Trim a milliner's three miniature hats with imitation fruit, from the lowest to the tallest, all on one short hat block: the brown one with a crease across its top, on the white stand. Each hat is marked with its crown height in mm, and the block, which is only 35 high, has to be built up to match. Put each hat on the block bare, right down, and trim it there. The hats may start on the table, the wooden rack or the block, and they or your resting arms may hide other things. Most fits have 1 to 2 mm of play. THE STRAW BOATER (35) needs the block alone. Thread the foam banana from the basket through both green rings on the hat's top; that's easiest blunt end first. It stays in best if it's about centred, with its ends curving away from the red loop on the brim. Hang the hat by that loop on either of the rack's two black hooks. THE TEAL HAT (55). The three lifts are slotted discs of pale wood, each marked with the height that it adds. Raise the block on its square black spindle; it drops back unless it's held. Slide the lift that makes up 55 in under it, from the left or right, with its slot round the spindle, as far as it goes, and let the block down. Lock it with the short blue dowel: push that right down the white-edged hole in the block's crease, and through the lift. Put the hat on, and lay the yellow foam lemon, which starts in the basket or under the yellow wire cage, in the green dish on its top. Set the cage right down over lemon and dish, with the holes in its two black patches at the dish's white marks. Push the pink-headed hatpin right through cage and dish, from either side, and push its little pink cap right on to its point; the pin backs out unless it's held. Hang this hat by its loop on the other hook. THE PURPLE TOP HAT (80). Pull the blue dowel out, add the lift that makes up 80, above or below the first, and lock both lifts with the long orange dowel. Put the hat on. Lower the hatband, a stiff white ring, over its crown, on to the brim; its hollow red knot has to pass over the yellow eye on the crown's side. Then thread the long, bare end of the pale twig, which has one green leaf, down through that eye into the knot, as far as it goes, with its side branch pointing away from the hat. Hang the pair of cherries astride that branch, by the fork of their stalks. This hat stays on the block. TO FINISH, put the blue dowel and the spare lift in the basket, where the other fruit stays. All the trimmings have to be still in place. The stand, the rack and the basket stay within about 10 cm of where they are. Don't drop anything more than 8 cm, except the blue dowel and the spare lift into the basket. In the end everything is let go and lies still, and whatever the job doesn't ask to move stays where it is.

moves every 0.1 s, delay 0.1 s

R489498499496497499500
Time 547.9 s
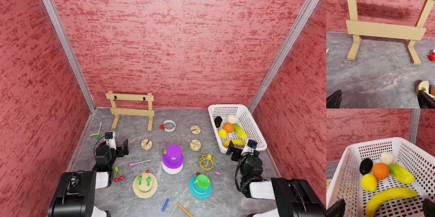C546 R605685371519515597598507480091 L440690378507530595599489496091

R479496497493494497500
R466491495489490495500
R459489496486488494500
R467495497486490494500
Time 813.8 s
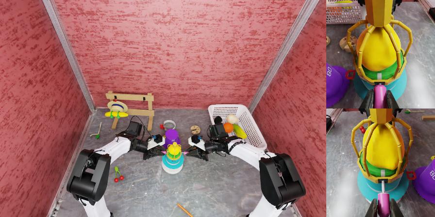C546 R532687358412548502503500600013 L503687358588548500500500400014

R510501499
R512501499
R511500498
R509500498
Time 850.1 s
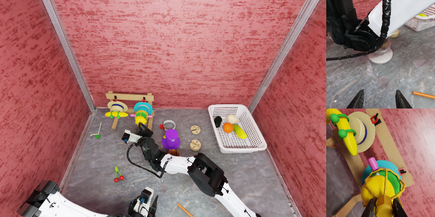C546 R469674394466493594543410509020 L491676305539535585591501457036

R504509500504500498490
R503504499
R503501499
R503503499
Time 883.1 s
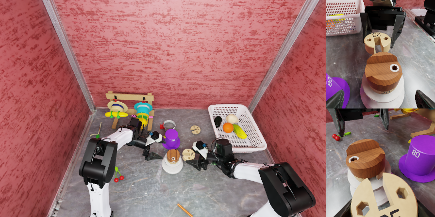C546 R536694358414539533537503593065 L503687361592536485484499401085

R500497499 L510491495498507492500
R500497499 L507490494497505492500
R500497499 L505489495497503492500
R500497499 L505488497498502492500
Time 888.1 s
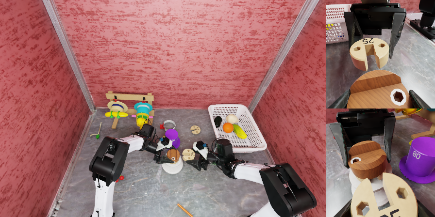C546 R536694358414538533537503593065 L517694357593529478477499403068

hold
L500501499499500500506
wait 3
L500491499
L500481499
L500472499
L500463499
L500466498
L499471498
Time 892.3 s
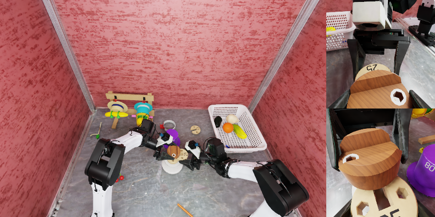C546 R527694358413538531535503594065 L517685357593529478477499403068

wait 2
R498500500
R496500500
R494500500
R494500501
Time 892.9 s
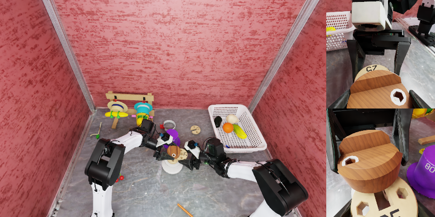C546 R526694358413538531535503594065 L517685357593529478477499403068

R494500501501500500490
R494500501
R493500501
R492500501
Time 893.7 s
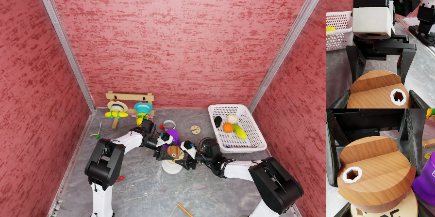C546 R521694358413538531534502594065 L517685357593529478477499403068

R493500501500500500490
R493500501
R493500501
R493500501
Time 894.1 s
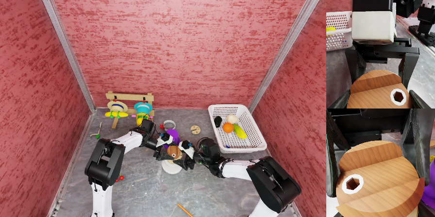C546 R519694358413538530534502594065 L517685357593529478477499403068

R493500501
R494500501
R495500501
R495501502
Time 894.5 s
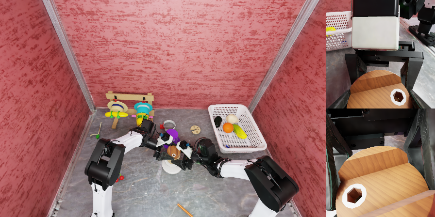C546 R516694358413538530534502594065 L517685357593529478477499403068

R497501502
R497500501
R497499501
R498500501
R498500501
R497500501
R497499501
R498499501
R497499501500500501526
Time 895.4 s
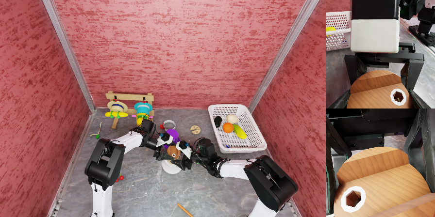C546 R516694358413539531534503594065 L517685357593529478477499403068

R497499501500500501526
R498500500500500501519
R502501500
R503503499
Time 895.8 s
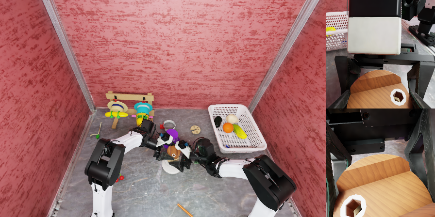C546 R514693359412537531534502594090 L517685357593529478477499403068

R503503499
R503503499
R503504499
R503504498
R502503498
R502503498
R501502498
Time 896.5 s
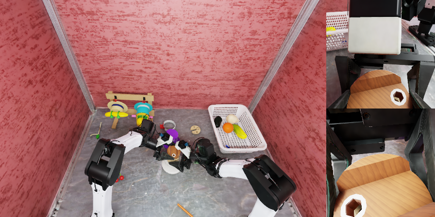C546 R515694359412537531534502594090 L517685357593529478477499403068

R501502498
R500502498
hold
hold
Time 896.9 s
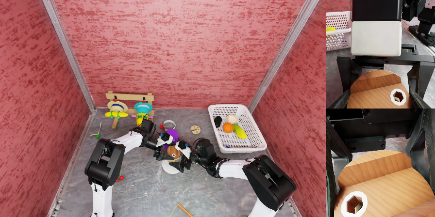C546 R515694358413538530534503594090 L517685357593529478477499403068

hold
R504500500
R508499500
R512499499
R514497500
R516494499 L500504500
R517489499503498500500 L500507501
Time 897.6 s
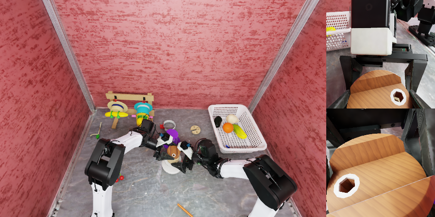C546 R518696358413539530535505593090 L517685357593529478477499403068

R521486499504498501500 L500510501
R521486498503497501500 L500512500
R519489497503497501500 L500514500
R513491496502497500500 L500514500
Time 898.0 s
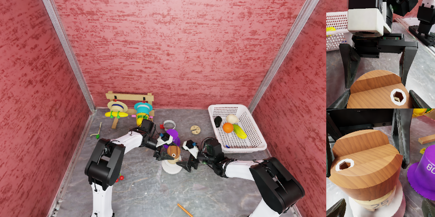C546 R525694359413539532536504593090 L517685357593529478477499403068

R510492495502497500500 L500513500
R509492496502497500500 L500513500
R510492497502498501500 L500513500
R510492497 L500513500
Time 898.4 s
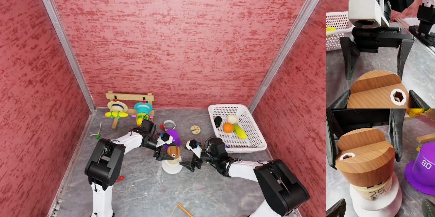C546 R529694359413539531535504594090 L517685357593529478477499403068

R509492497 L500512500
R509491497502498500500 L500511500
R507491497502498500500 L500507500
R504492497502498500500 L500504500
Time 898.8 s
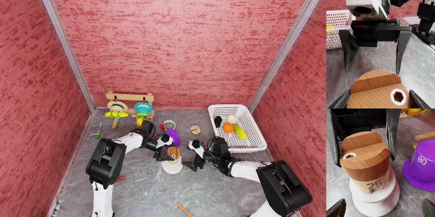C546 R531693359413539531535504593090 L517687357593529478477499403068

R502493498502498501500
R501493498502498501500
R501493499502498501500
R501493499502498501500
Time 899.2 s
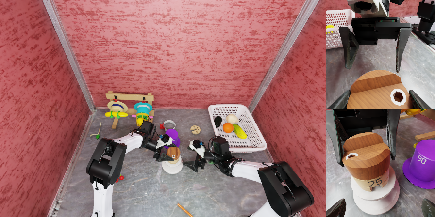C546 R532693358413539530535504594090 L517688357593529478477499403068

R500494499
R499494500
R499496500
R500498501
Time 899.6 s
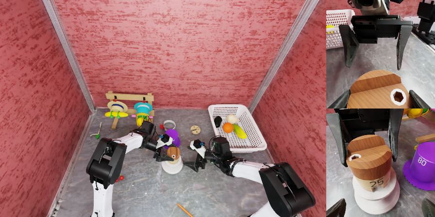C546 R532692358412538529533504594090 L517688357593529478477499403068

hold
hold
hold
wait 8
L500501500500500501521
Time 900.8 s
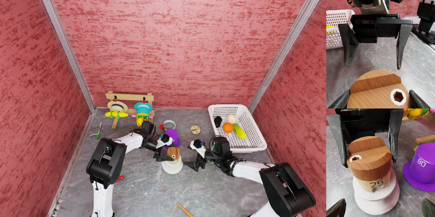C546 R532691358412538529533503594090 L517688357593528478477499403068

L500501500500500501521
L500499501501500501513
L499495505504499500500
L499494506505499499500
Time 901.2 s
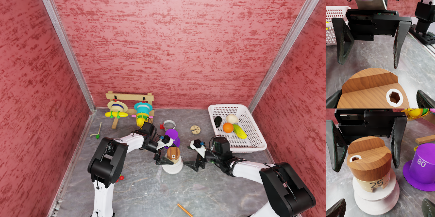C546 R532691358412538529533503594090 L518690356593529475476494403088

L499494506505499499500
L499494506505499499500
L499494505504499500500
L500494503504500500500
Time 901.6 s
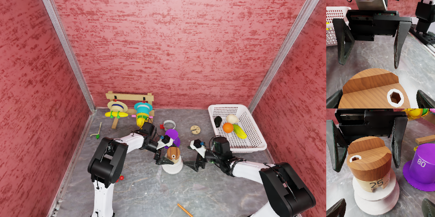C546 R532691358412538529533503594090 L518690356593528476476496403088

L500495503503500500500
L500495503503500500500
L499496502
L499497501
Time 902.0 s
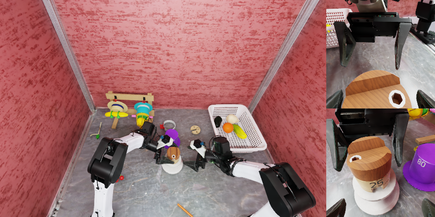C546 R532691358412538529533503594090 L518689357593528476475498403088

hold
hold
L499502500
hold
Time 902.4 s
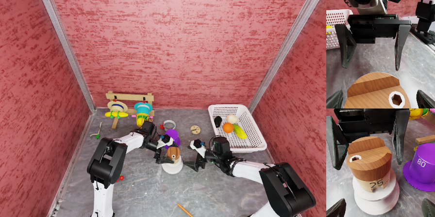C546 R532691358412538529533503594090 L518688357593529476476499403088

hold
hold
R498499493498501495460 L490493503
R497498487495502491460 L480485505
R496496479493504486460 L470477507500499500500
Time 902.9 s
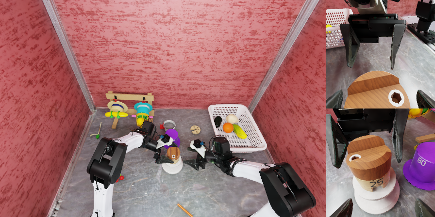C546 R533691358413540530534504594062 L517687357593529477476499403088

R495496473491504482477 L465475503
R497503475491504483485 L471482495496500500500
R501509475488505480500 L469488489495498500500
R503513473487506478500 L465496485494495501500
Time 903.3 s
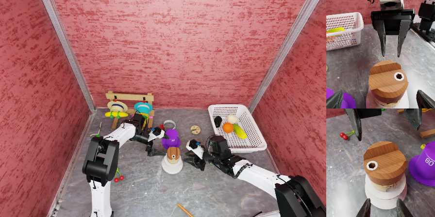C546 R530687352419552529536504593028 L506679363593531481479504402088

R502510474488505481500 L467496487496495501500
R503507474489505482500 L464497488497493502500
R505508475489506481500 L463500488497492503500
R503507475489506481500 L461503487496491503500
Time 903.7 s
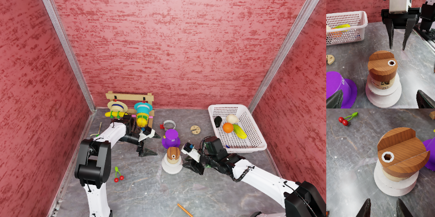C546 R528688344432569525540507591028 L493676361594532490488503401088

R501507471488506479500 L460503488496491503500
R502508468486507476500 L463503488496492503500
R501512466485508474500 L477505488495495502500
R503519466484509471500 L490505488495498501500
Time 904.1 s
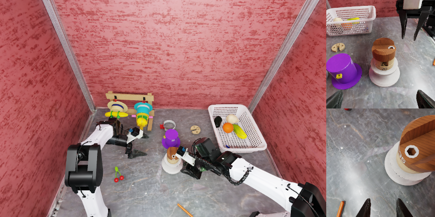C546 R525686337444580520543508590028 L481675361594535500499504400088

R505526466483510470500 L500505490495501500500
R506527466483510469500 L503506491495501500500
R506525467484510469500 L503505492495501500500
R506522466485509470500 L503506492495501500500
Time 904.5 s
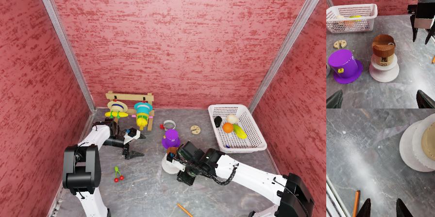C546 R521691327470595507550509586028 L479675360593536501500503400088

R507521466486509470500 L503504493496501500500
R509519466486508471500 L503503495497501499500
R511515474490507476500 L502502497
R512512477491506478500 L501501499
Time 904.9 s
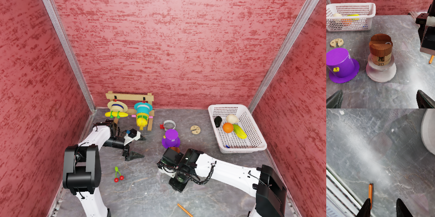C546 R517695320489599497556509582028 L479676358593536500500500400088

R513510478492505480500
R509509479492504481500
R510510480493503482500
R512508483494502485500
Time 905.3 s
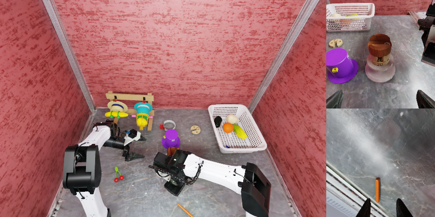C546 R516697315502599490561507579028 L479676358593536499499500400088

R512506484495501486500
R511506485495501487500
R509506484495501487500
R509507483494501486500
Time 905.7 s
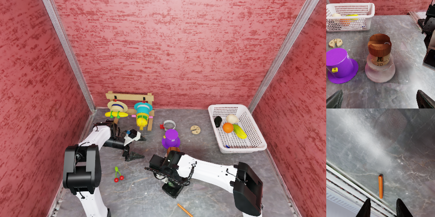C546 R516698313509599487563505578028 L479677358593536499499500400088

R510506485495500487500
R511505487496500489500
R512504489497500491500
R512503490497500492500
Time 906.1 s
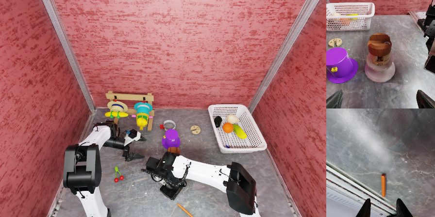C546 R516699312515598484564503577028 L479677358593536499499500400088

R511503491497499493500
R511503491497499493500
R509503492498499494500
R506502495499499496500
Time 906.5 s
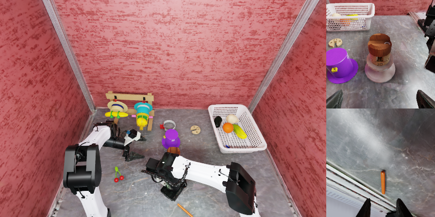C546 R518700310519597482564502577028 L479677358594535499499500400088

R504501497
R503501500
R502501500
hold
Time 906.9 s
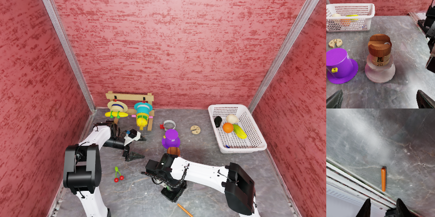C546 R518700309520596482563501577028 L479677358594535499499500400088

hold
hold
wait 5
R501513499499500499500
R503524497499499497500
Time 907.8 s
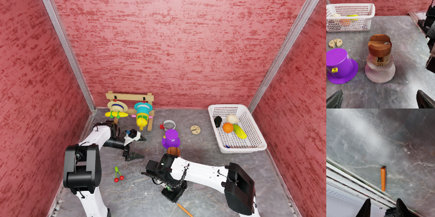C546 R519700309521596482563501577028 L479677358594535499499500400088

R503525497
R500526498
R498522499
R497521500
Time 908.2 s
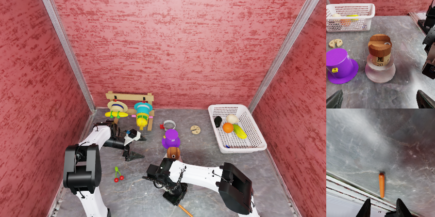C546 R521707307525595480563500578028 L479677358594535499499500400088

R497519500
R496517501
R496512501
R496510501
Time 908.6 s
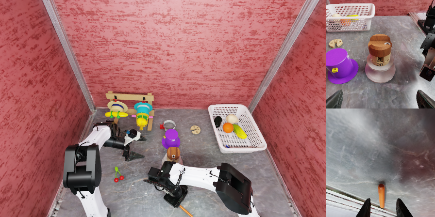C546 R522712307525595480563500578028 L479677358594535499499500400088

R497510500
R498511500
R499512499
R498511500
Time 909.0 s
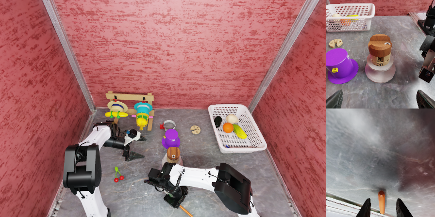C546 R522715307524595481563500578028 L479677358594535499499500400088

R498509500
R497506500
R497504500
R498503500
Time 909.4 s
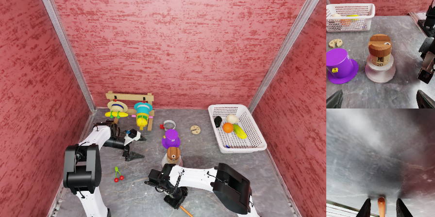C546 R522716306524595481563500578028 L479677358594535499499500400088

R498503500
R498503500
R499502500
hold
hold
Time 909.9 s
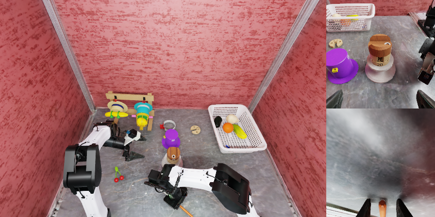C546 R522717306524595481563500578028 L479677358594535499499500400088

hold
R499500500500500500472
R499500500500500500471
R500500500500500500489
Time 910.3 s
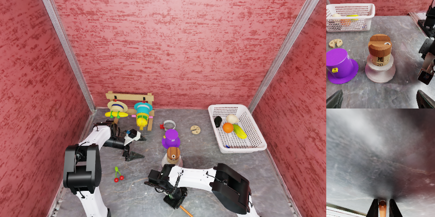C546 R522717306524595481563500578010 L479677358594535499499500400088

R500500500500500500493
R500500500500500500493
R500500500499500500493
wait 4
R500486502501500500493
R500473502
R499462509507503503493
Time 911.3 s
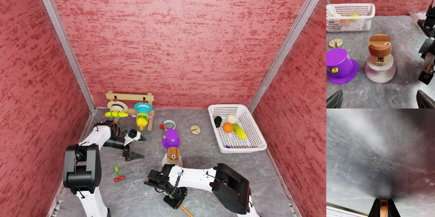C546 R521716307524595481563500578008 L479677358594535499499500400088

R499456515513506506493
R500453521519509509493
R499452526523511511493
R499456528524512512493
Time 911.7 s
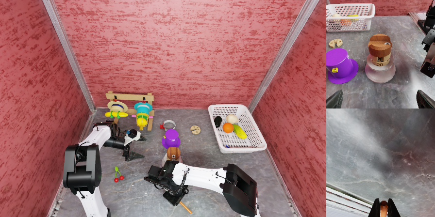C546 R520707310518598490566496575008 L479676358594535499499500400088

R499461529525513511493
R499463530525513512493
R497463531526513512493
R497461531527513513493
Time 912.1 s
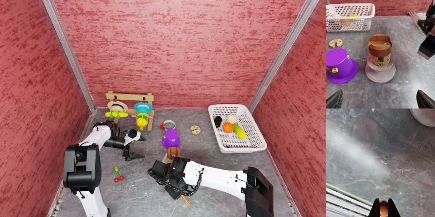C546 R520696317509599509575487565008 L479676358594535499499500400088

R495459532528513514493
R495458531528513514493
R495457532528513515493
R495457533528513515493
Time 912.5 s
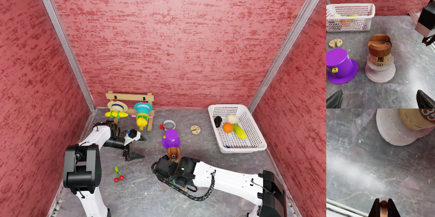C546 R519687324502595531582481553008 L479676358594535499499500400088

R496456533528513515493
R496454533529514516493
R496452533529514516493
R496451532530514516493
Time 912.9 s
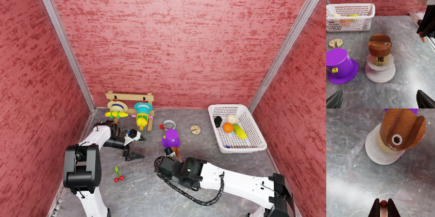C546 R518678331497586551589479540008 L479676358594535499499500400088

R496450533530514517493
R497449532530514517492
R498449532530514518492
R498451532531514518492
